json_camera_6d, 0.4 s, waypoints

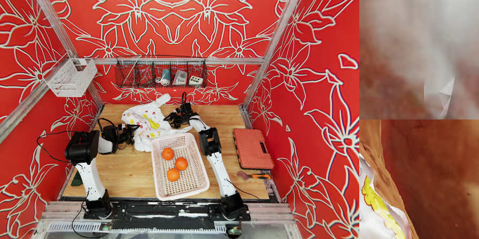R -91 19 1083, -91 19 37, 40 64 66, 59. L -280 82 1011, 71 -31 64, 20 -77 -60, 92. Camera 871, 0 -65 -76
{"right": {"position": [-0.091, 0.019, 1.083], "rotation": [0.109, -0.743, 0.661, 0.400, 0.641, 0.655], "gripper": 0.059}, "left": {"position": [-0.280, 0.082, 1.011], "rotation": [-0.678, -0.555, 0.482, 0.203, -0.772, -0.603], "gripper": 0.092}}

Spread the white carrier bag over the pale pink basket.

{"right": {"position": [-0.092, 0.022, 1.082], "rotation": [0.104, -0.737, 0.668, 0.401, 0.646, 0.649], "gripper": 0.060}, "left": {"position": [-0.280, 0.084, 1.012], "rotation": [-0.683, -0.542, 0.490, 0.201, -0.784, -0.587], "gripper": 0.092}}
